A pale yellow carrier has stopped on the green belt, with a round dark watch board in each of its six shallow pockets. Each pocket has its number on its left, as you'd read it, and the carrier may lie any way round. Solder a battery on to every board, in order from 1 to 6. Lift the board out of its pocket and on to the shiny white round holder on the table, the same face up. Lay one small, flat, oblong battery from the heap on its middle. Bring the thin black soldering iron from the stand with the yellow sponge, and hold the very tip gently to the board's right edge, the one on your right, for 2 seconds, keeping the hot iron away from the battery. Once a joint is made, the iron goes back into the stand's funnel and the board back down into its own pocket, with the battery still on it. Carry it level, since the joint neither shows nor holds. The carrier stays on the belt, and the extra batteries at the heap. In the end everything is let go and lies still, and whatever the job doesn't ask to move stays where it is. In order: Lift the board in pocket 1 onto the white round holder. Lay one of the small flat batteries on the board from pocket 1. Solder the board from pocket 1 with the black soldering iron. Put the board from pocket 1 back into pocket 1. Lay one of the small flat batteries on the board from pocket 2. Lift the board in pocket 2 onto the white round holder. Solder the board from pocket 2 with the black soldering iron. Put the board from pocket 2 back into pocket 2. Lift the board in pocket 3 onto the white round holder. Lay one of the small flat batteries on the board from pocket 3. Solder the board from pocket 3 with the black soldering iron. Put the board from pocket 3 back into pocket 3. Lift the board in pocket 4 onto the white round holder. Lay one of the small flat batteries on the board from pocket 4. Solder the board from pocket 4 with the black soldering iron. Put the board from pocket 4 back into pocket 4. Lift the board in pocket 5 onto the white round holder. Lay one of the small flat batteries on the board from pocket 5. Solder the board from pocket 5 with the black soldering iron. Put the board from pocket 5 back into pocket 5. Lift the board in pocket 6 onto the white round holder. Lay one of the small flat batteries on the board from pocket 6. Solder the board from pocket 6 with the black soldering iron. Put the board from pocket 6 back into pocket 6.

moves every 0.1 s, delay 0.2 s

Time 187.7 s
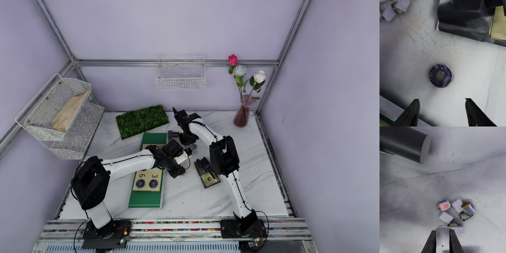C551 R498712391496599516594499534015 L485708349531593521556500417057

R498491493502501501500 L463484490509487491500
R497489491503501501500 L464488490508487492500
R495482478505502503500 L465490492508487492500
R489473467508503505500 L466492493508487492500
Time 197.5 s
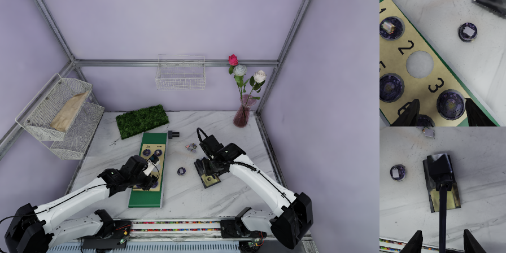C551 R528686338495596528598499519051 L455702337535584542576500435057

R492524510502502504500
R492520510503501504500
R492516510503501504500
R495517508502501502500
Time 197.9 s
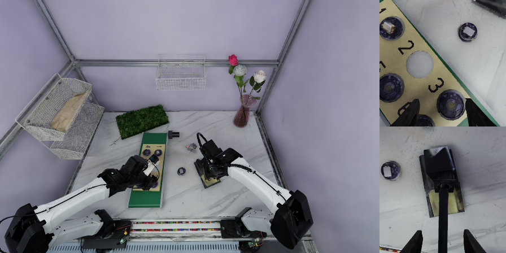C551 R527695339494596528598500519051 L455702337535584542576500435057

R496512506
R498505503
R500501499500502499500
R502499495
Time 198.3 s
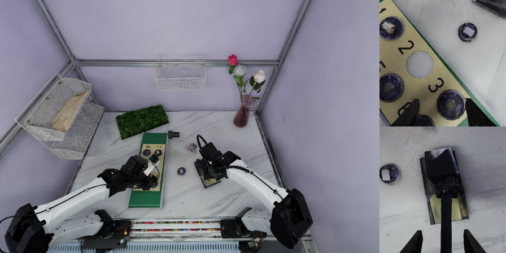C551 R526699340492595529598502519051 L455702337535584542576500435057

R504498494499502498500
R505496492498502497478
R507495490498502496478
R506496492498502496488
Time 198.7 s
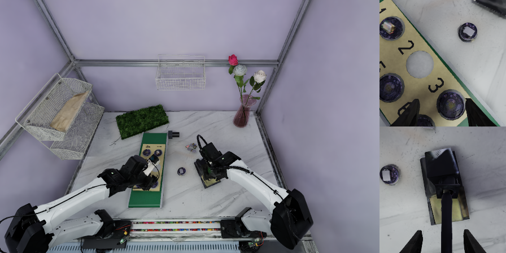C551 R526699339492595530598502518046 L455702337535584542576500435057

R504495496499502497500
R503495499500502498500
R502495500
R501495501
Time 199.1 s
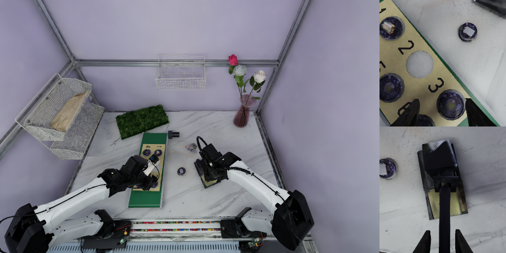C551 R527699337494596527598501518029 L455702337535584542576500435057

R501495501
R501495502
R500495502
R500497501
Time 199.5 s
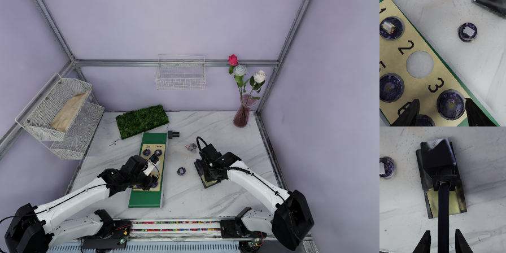C551 R528699337495596527598500518029 L455702337535584542576500435057

hold
hold
hold
hold
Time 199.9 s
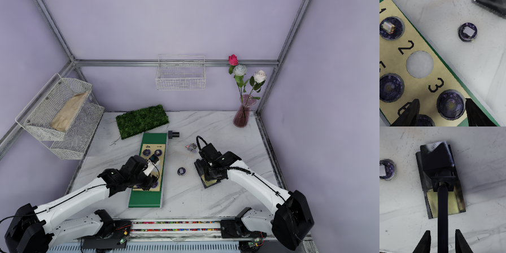C551 R528698337496596528599499517029 L455702337535584542576500435057

R500500500500500500470
R500500500500500500470
R500500500500500500488
R499500500500500500487
R499500500500500500487
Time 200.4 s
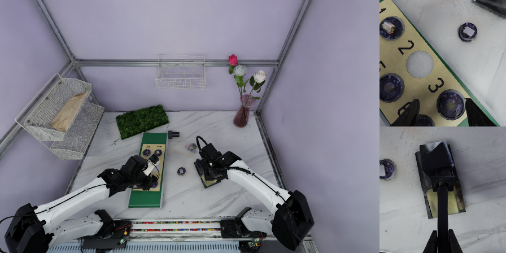C551 R528698337496596528599499517013 L455702337535584542576500435057

R500498499
R500495498
R501492496
R501489494
R502489492
R502488492
R502489492
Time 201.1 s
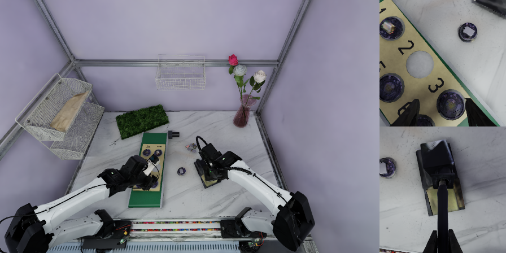C551 R528696336497596527599499517013 L455702337535584542576500435057

R502489493
R502490493
R502489493
R502489492
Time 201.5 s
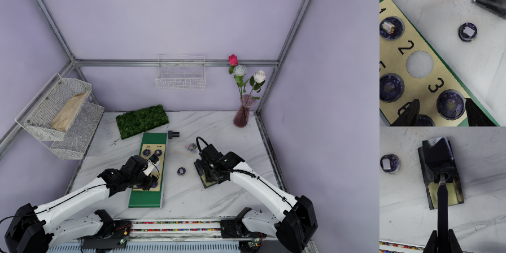C551 R528693333496596527599499517013 L455702337535584542576500435057

R503489492
R503490493
R503490493
R503490493
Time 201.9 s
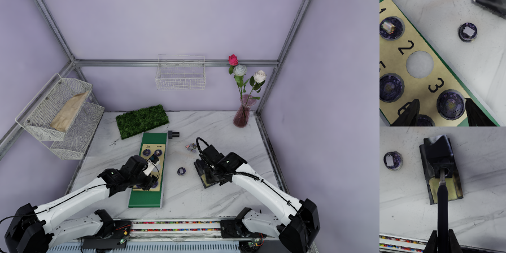C551 R529690330496596527598499517013 L455702337535584542576500435057

R503490492
R503490492
R504490492
R505487489
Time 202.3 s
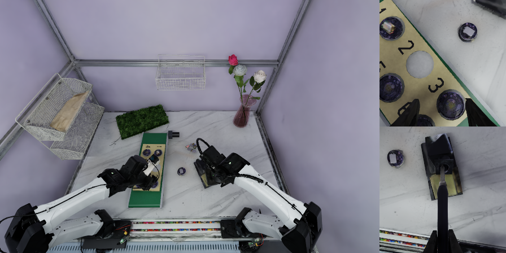C551 R529687328496596528598500518013 L455702337535584542576500435057

R506484486
R506479481
R507477478
R504481485500499498490
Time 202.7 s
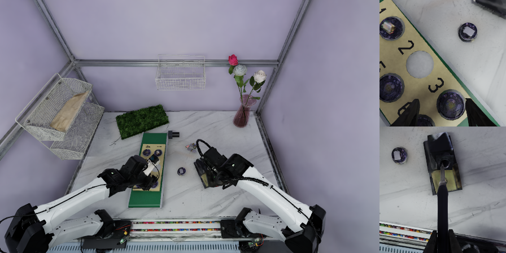C551 R529682324495596528598500518013 L455702337535584542576500435057

R502486493500497498490
R495490504500491498490
R487491512501485498490
R482494516501482499490
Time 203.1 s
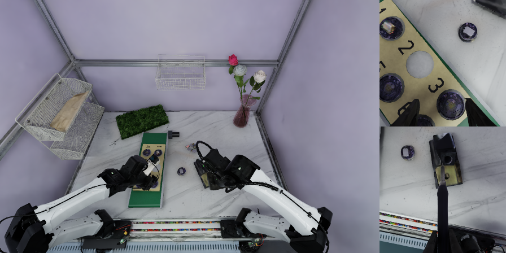C551 R529675320493595529598501521013 L455702337535584542576500435057

R480497516501482500490
R478508517502480501490
R475517518502479502490
R471526521503477503490
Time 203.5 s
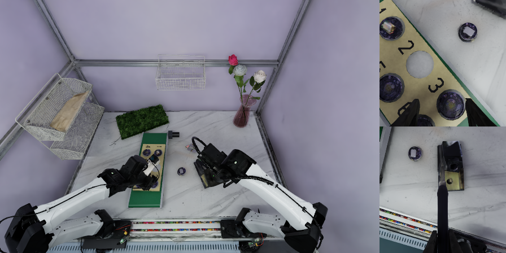C551 R525674324491596528594498534013 L455702337535584542576500435057

R470535522502475502490
R473529518502479503490
R474525518503480504490
R476522516503482505490
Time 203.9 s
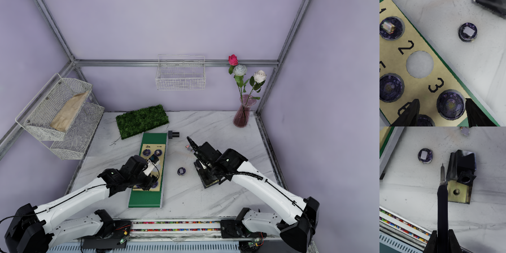C551 R519681329486595527586498552013 L455702337535584542576500435057

R479522515502484504490
R484523511501489503490
R488521507500492502490
R492519504500495502490
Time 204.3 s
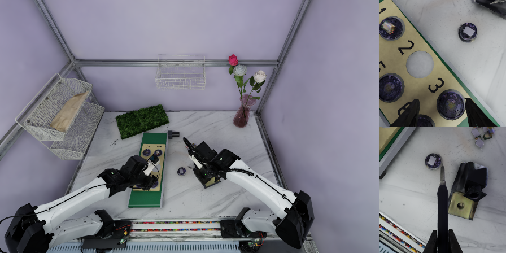C551 R514687333481595527577498564013 L455702337535584542576500435057

R494517503499497502490
R495517503499497501490
R495516502
R496517502498498500490
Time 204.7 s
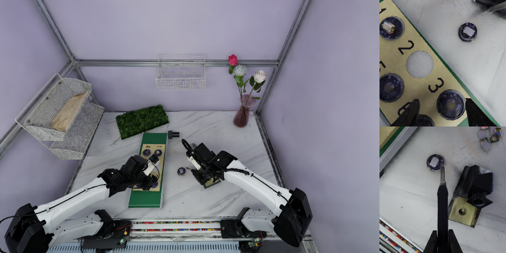C551 R513691334480594526575497566013 L455702337535584542576500435057

R497517501497498499490
R497515501497498499490
R497512500497498500490
R498509500
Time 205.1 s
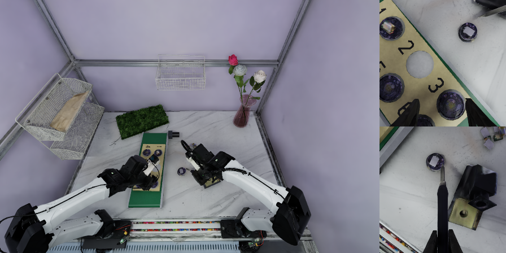C551 R513693334481595525574497567013 L455702337535584542576500435057

R498508500
R498508500
R498508500
R498507500
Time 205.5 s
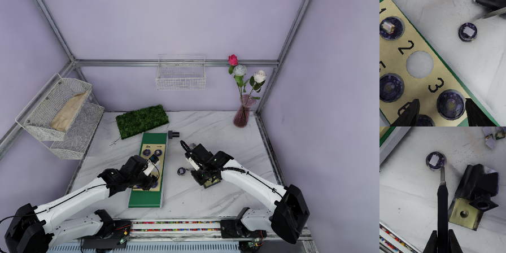C551 R512694334481595524574497567013 L455702337535584542576500435057

R499505499
R499502500
hold
hold
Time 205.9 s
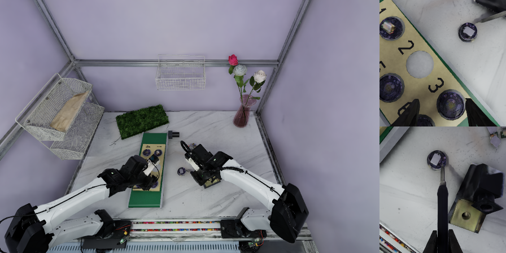C551 R512696334480595523573499568013 L455702337535584542576500435057

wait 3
R502501500
R503502500
R503503500
R503502500
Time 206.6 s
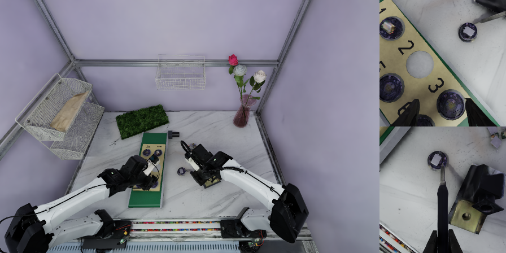C551 R512696334480595523573499568013 L455702337535584542576500435057

hold
hold
R499498500
R499498500
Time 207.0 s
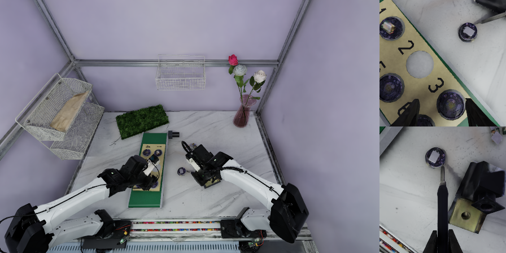C551 R513697334481596522573499568013 L455702337535584542576500435057

R500498500
R500498500
R500498500
hold
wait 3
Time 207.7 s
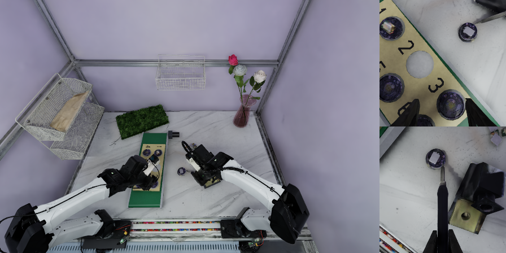C551 R513697334480595523573499568013 L455702337535584542576500435057

R500501500499500499490
R500503500
R500504500498500498490
R500506500498500498490
R500506500498500498490
R500505500498500498490
R500504500
R500504500
R500504500
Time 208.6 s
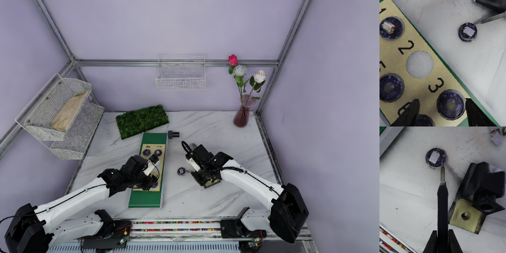C551 R513698334481596522573499568013 L455702337535584542576500435057

R500503500
R500503500
hold
hold
hold
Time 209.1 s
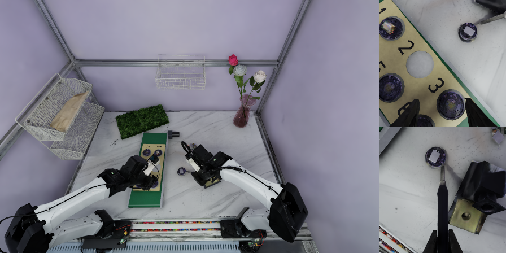C551 R513698334481596521573499568013 L455702337535584542576500435057

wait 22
R500497500501500501490
R500493500503500502490
R502482498503500503490
R503472497504500504490
R507463493502501502490
R509456491500501500490
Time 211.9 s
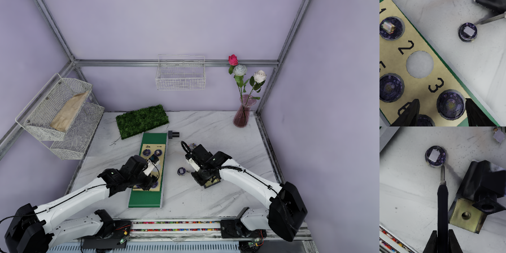C551 R513698334482596521573499568013 L455702337535584542576500435057

R513458489499506499490 L505501502
R519464485499511498490 L510501505499501501500
R526467480499518498490 L523502511497503503500
R530465479500522498490 L535499518497504503500
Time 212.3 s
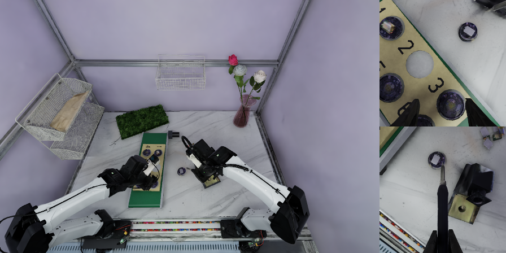C551 R514687333481596521574500567013 L455702337535584541576500435057

R524468484501519499490 L532496516498503502500
R521474487502516499490 L531498517498503502500
R520480489501515499490 L532500517497503503500
R519481488502514499490 L539503519496504505500
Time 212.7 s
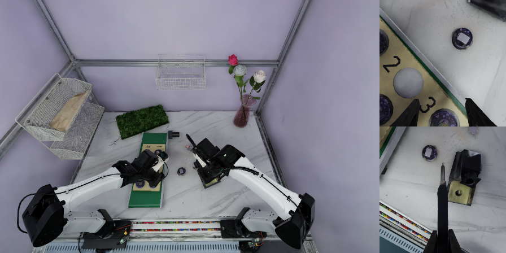C551 R519680329486597522584500555013 L464704341533588535573500432057

R516481491503511500490 L530504512496503505500
R517485491504513500490 L527508510496503505500
R520490490504515500490 L526513510495503506500
R521493489503517500490 L530516512494503507500
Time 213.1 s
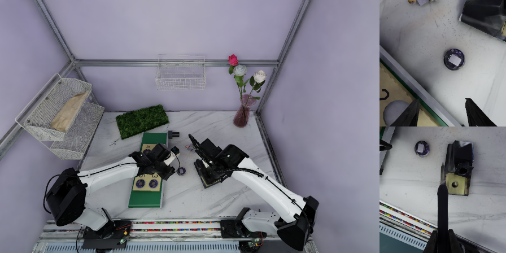C551 R523677326490597521589499545013 L476704348532589531570500429057

R524498487503518499490 L529519511494503507500
R524503487502518498490 L523518507494503507500
R523505487502516498490 L517516504495503506500
R519504492502513498490 L511517500496503505500
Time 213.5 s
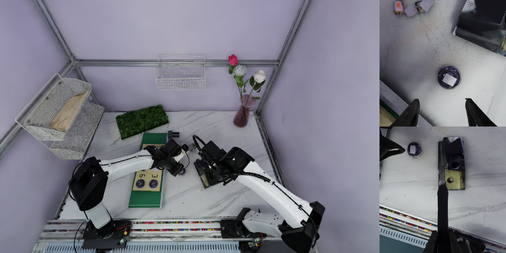C551 R527676324493597524594499533013 L486708353528592526568500427057

R515502495503510499490 L505518496497502504500
R512501497503508499490 L502518494497502503500
R511501498503506499490 L503517495498502502500
R510500499503505499490 L503517496
